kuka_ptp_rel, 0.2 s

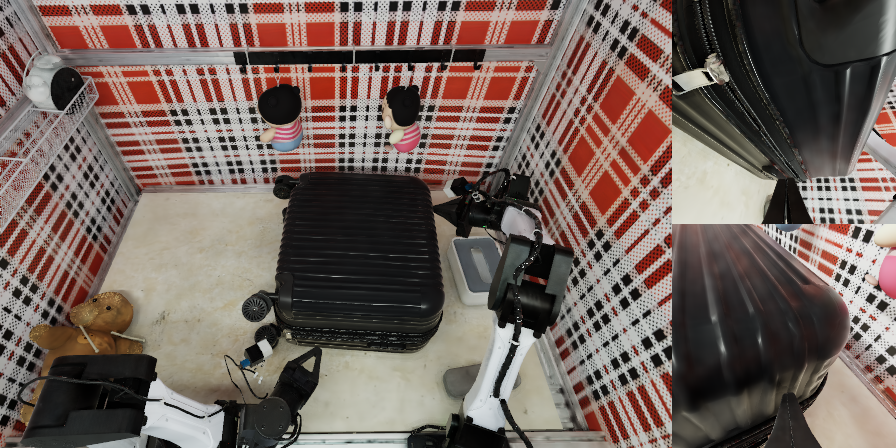R joints -20 126 98 -33 -67 -69, 516 -323 167, 50 80 -34, 87 -47 17, 0. L joints -86 95 22 57 -55 -90, 161 -25 134, 86 -49 -17, 3 -27 96, 0. Camera -122 -67 885, 64 0 -77, -1 -100 -1

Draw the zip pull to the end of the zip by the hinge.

L: PTP_REL {A1 0.10, A2 4.54, A3 0.17, A4 3.77, A5 -2.90, A6 -3.69}
